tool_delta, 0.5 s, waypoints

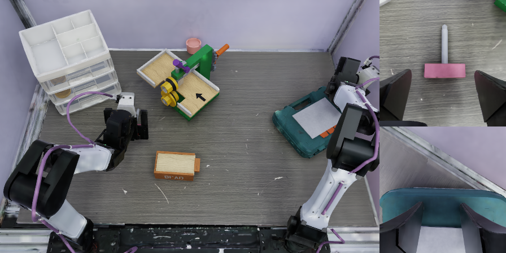R 529 904 612, 61 68 41, 53 4 -85, 47. L -193 926 531, 5 50 87, 100 0 -6, 83. Camera 980, 0 87 49, 100 0 0

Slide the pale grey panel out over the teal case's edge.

R490516491495502498501 L502500499500501500501
